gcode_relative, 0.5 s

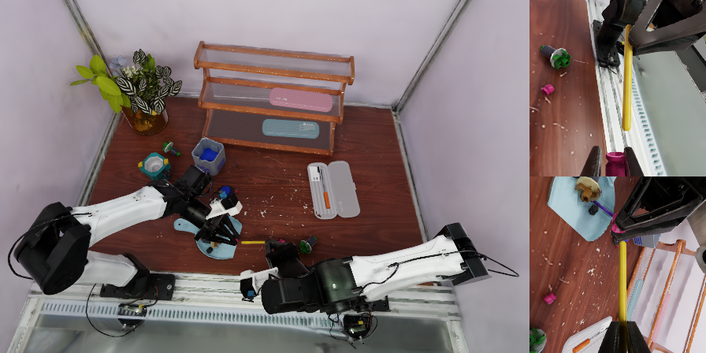R 82 -61 180, 71 46 -54, 44 31 84, 6. L 108 35 137, -42 -82 -39, -85 20 48, 15. Camera -135 -40 883, 51 0 -86, 4 -100 2

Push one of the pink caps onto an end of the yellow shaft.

T1 G91 G1 X-0.1 Y0.2 Z0.3 A-0.1 B0.2 C-0.1 S0.0
T2 G91 G1 X-0.2 Y0.1 Z-0.1 A-0.1 B-0.2 C0.0 S0.0
